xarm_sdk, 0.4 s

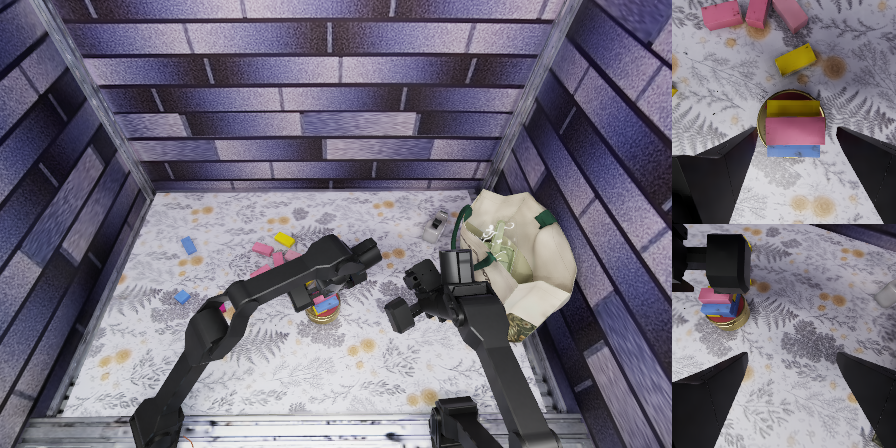R 249 -235 173, 54 33 -78, 50 -87 -2, 82. L 302 -38 102, 29 17 -94, 47 -89 -1, 74. Camera -129 -65 888, 64 0 -77, -1 -100 0
right.set_servo_cartesian([249.1, -234.6, 172.5, -178.8, -39.2, 29.2])
right.set_gripper_position(806)
left.set_servo_cartesian([301.6, -37.9, 102.5, -179.2, -19.8, 27.5])
left.set_gripper_position(728)

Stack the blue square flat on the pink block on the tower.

right.set_servo_cartesian([249.2, -234.6, 172.5, -178.9, -39.2, 29.4])
left.set_servo_cartesian([307.1, 41.2, 148.0, -178.6, -19.8, 14.1])
left.set_gripper_position(671)
